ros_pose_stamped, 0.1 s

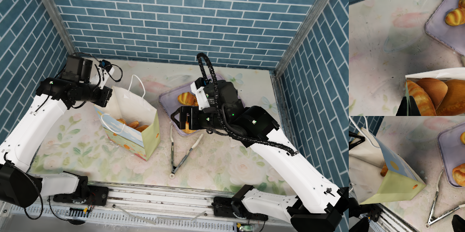R 210 -66 309, 42 61 -67, 40 -79 -47, 91. L 317 221 248, 57 -23 -79, -38 -93 0, 4. Camera -154 -47 884, 53 2 -85, 8 -100 2
right_pose: {position: {x: 0.2099, y: -0.0660, z: 0.3090}, orientation: {x: -0.904, y: -0.133, z: -0.277, w: 0.298}}
right_gripper: {position: 0.0910}
left_pose: {position: {x: 0.3171, y: 0.2215, z: 0.2484}, orientation: {x: 0.928, y: -0.181, z: 0.320, w: 0.063}}
left_gripper: {position: 0.0040}

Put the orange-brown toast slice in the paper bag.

right_pose: {position: {x: 0.2188, y: -0.0980, z: 0.2881}, orientation: {x: -0.908, y: -0.127, z: -0.254, w: 0.309}}
right_gripper: {position: 0.0912}
left_pose: {position: {x: 0.3171, y: 0.2215, z: 0.2484}, orientation: {x: 0.928, y: -0.180, z: 0.320, w: 0.063}}
left_gripper: {position: 0.0000}
